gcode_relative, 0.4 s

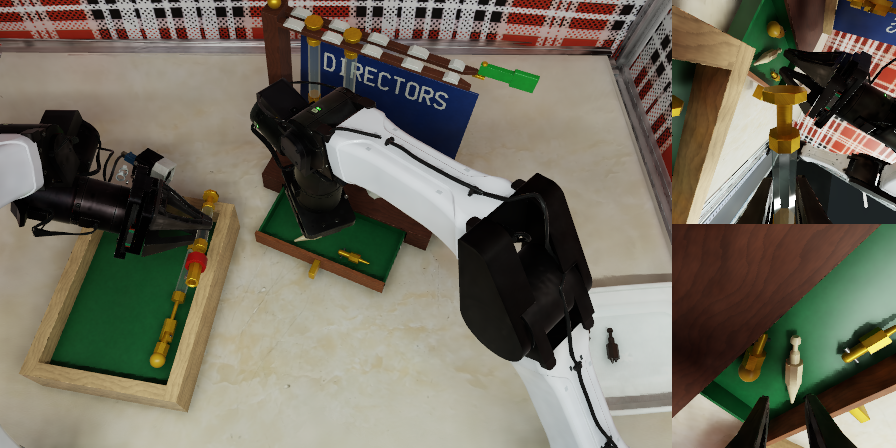R 374 0 55, 9 4 -99, -93 -35 -10, 24. L 323 145 131, -6 -92 -40, 32 -39 86, 14. Camera -6 0 755, 47 -4 -88, -2 -100 3

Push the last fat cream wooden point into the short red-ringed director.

T1 G91 G1 X0.3 Y0.3 Z-11.4 A0.3 B0.0 C0.2 S23.6
T2 G91 G1 X0.0 Y0.0 Z0.0 A0.0 B0.0 C0.0 S0.0
